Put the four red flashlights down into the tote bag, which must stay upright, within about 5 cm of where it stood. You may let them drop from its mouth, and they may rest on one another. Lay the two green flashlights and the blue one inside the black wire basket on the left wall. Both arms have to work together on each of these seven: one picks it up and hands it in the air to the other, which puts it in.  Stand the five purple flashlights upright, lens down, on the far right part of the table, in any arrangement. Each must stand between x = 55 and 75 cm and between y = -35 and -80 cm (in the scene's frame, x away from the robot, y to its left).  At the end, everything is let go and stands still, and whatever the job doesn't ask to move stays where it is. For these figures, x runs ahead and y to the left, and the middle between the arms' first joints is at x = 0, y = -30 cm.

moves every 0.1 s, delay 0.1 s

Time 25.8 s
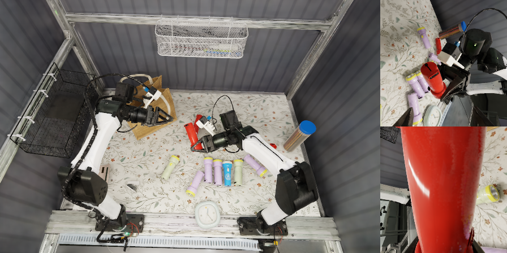C558 R498694341409541488530582549045 L475668359591541507540417461062

R490471499505498515490 L509502490499504495500
R491472498505498513490 L509501491499504495500
R492473498505498512490 L508501492500504495500
R493473498505498512490 L508501491499504496500
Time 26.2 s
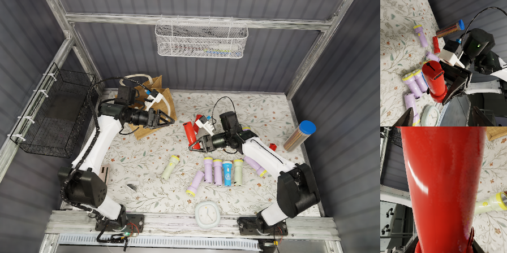C558 R496691340406533489524584549045 L477670358592539505538416462062

R494474498505498511490 L508501491499504496500
R495475498505498510490 L507499492500504496500
R496476499506498509490 L506498492500503497500
R497477500506498508490 L505495493500503497500
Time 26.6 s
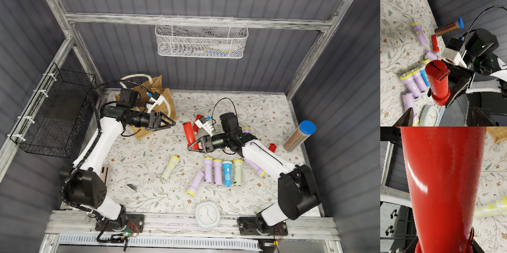C558 R494690339405529489520585548045 L478672357593537503536414463062

R498478500506497507490 L505493493501503497500
R498480500506497507490 L504494494501503497500
R498480500506497506490 L504494493500503498500
R498482500505498505490 L504496494500503498500
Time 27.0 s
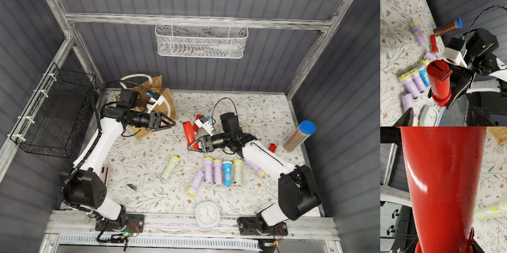C558 R494689339404526488518585549045 L478672356593536503534414462062

R499485501504499504490 L502497496
R499489502503500503490 L501498497
R499494503
R499497503
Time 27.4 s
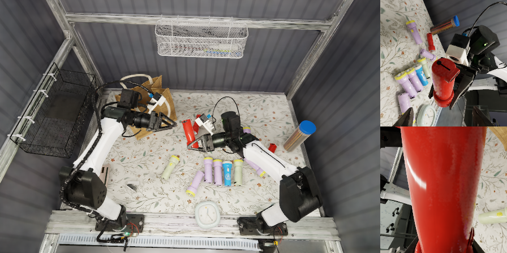C558 R494685339403523488514584552045 L479671355594535500532413462062

R500499502
hold
hold
hold
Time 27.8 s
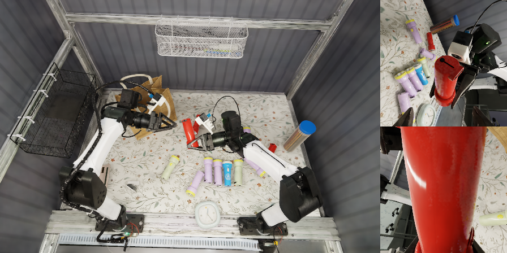C558 R493684339403522488513584553045 L479671355594535500532413462062

L500499501
L500499501
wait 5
L508503502
L517506502
L528510503
L533517504499498501500
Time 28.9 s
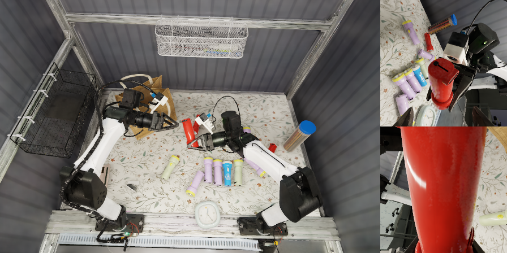C558 R493684339403522488513584553045 L483671354594534499530414459062

L531518508498496502500
L527517511499495502500
L518513513500494502500
L513514513499494502500
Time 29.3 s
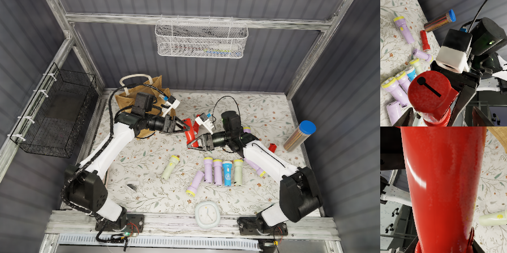C558 R493684339403523488513584553045 L493673352594534496529414459062

L507514512498494502483
L504514510498495502483
L503511508498497501490
R500502500 L503509506
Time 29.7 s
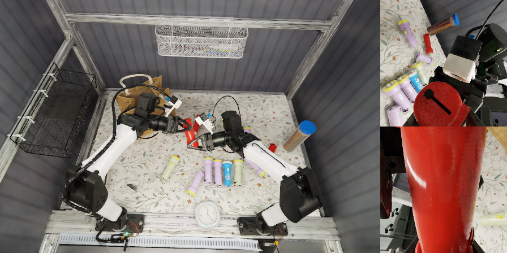C558 R494684339403522489513584553045 L495675354594535500532414460046

R500502500 L503509506
R500502500 L503508506
R500502500 L502509505499499501460
R500502500 L501508504499499501460
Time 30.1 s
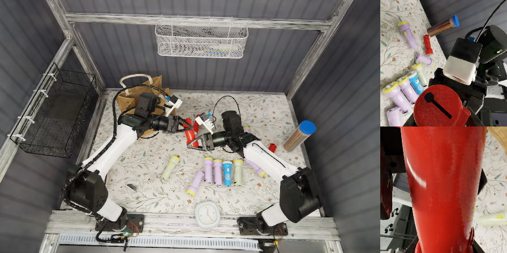C558 R494684339403523489513584553045 L495675355594535501533414460041

R499502500 L501505501499500500464
R499502499 L501504501500500500464
L501504501500500501464
R499501500500499500520 L500503501
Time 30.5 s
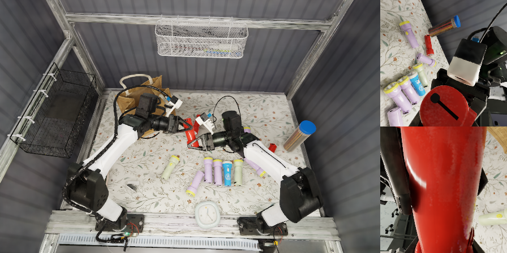C558 R494684339403523489514584553045 L495676355594535501532414461036

R499501500500499500520 L500503501
R499501500500499500519 L500502501
L498499500
L497496500
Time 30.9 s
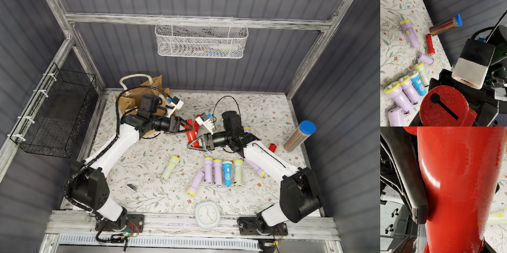C558 R494684339403523489514584553064 L496678355593536500533414462036

L497496499
R510497502 L495495499
R521495503500500499500 L492493499
R535497504498503496500 L484487497501499500490
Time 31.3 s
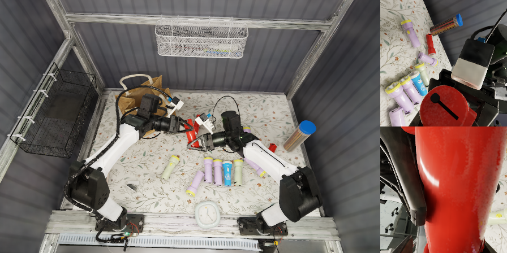C558 R494684339404523488514584553064 L496678355593536500534414461036

R545500505496506493500 L476480497502498501490
R537500499496505494500 L478477497503499500490
R533502494496505492500 L475467494506499501490
R531505492495506491500 L473462490507499502490
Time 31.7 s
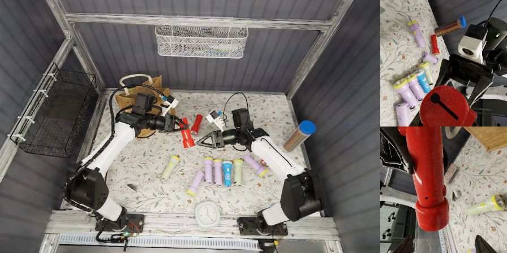C558 R506686342405529493522584549064 L490676357592539503537416461036

R533508495494508489500 L469461489507498502490
R535510498494510487500 L466460488507497503490
R533511498494510486500 L466462487507497505490
R533512498494510485500 L466463487506496506490
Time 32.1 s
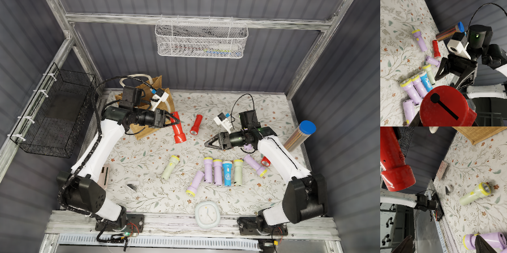C558 R514688342407537498532585542064 L481666357591541509540420456036

R526509496496508488500 L475474488504498504490
R528509496495509488508 L474476489504497505490
R531510497495510487508 L472476491504496506490
R533512498494511486505 L469472494506495507490
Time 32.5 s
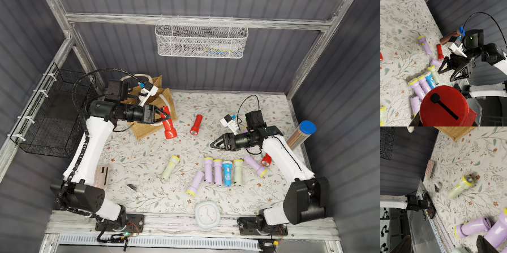C558 R522692343412548503546582533071 L472655356588544517547426452036

R537514498493512484505 L468478506508494508490
R540516498492513482505 L469490517507493510490
R535512497493511485500 L477501519504494509490
R534512496493511485500 L479507526505493509490
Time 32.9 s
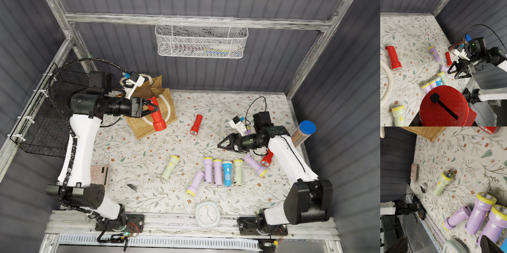C558 R531697344419559509559578523075 L463647360584547528554435446036

R534512495493511484500 L481507530507493509490
R534512496493511485500 L480505535509492509490
R536512496493512484500 L479503542512491510490
R537512496493512484500 L478502545514490511490
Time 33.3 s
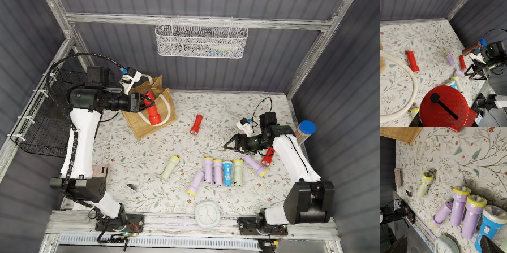C558 R539701344429569512570570513075 L458650368577552536563443447036

R536512495492512484500 L479501546514490511490
R537512496492513484500 L478500548515490511490
R537513496491514484500 L477500550516490511490
R537514495491514485500 L477499548516490510490
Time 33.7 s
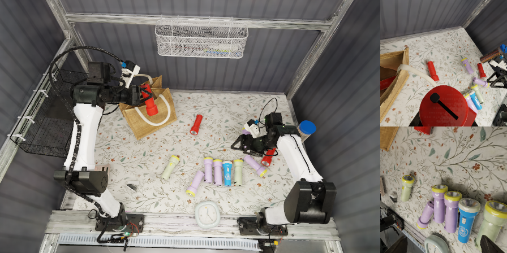C558 R549705345440579515580560502075 L454653381568555548572456446036

R537515495490514484500 L476498549517490511490
R538516495489514484500 L475496550517489511490
R537516495489514484500 L476496549517490511490
R538517495489514484500 L475495550518489511490
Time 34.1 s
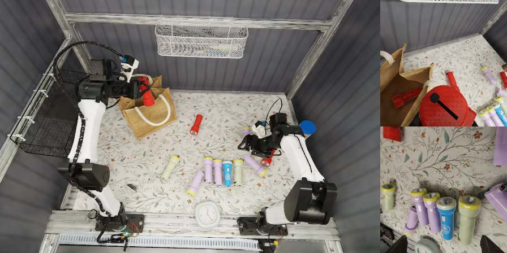C558 R559709345455588516587547488075 L449656395557555561581472448036

R539518494489515484500 L474494551518489511490
R538517495489514484500 L475493550518489511490
R542519495488516483500 L475493550518489511490
R545519495488517481500 L475492549518489511490
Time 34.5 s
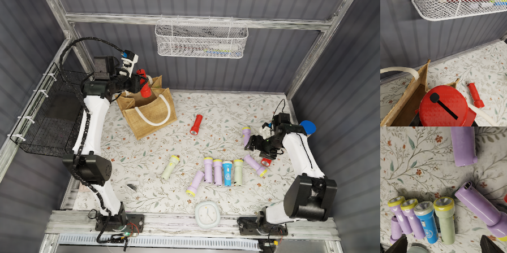C558 R569714346469594513591534475075 L444658408547552572587487453036

R538515494490514484500 L479488537515491508490
R536513494491514485500 L484485525512494505490
R533512494492513486500 L489484514509496503490
R533512495492513487500 L491483509508497501490
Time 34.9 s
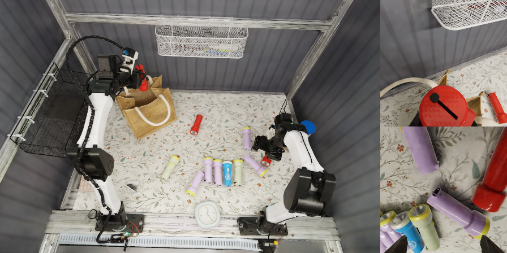C558 R577718346481598509591521464075 L441659416540549577590496456036

R530511495492512488500 L493486508507497501490
R526508496494510489500 L493488507506498500490
R523506496495509490500 L493489506505498500490
R520505495495508492500 L494491505504498500490
